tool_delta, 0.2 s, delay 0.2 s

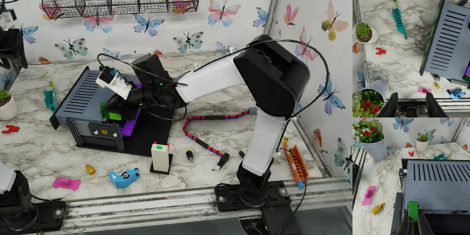R -202 512 532, -89 43 15, 16 -2 99, 11. L -429 384 565, -3 96 27, 100 0 9, 41. Camera 685, -1 72 69, 100 1 0

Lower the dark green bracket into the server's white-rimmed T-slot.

R469497504501493503489 L500500500500500500499
